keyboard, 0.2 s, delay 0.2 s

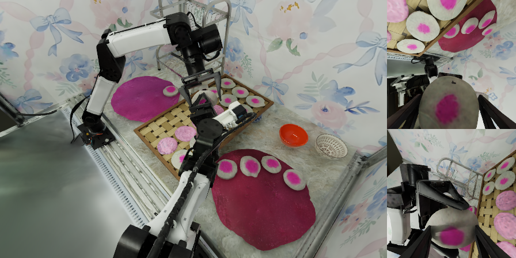R 40 406 421, 2 -4 100, 42 91 2, 66. L 38 410 434, 28 62 -73, 94 -31 10, 91. Camera 672, 0 79 62, 100 0 0

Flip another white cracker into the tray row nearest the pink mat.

R> r1 x13 L> x37
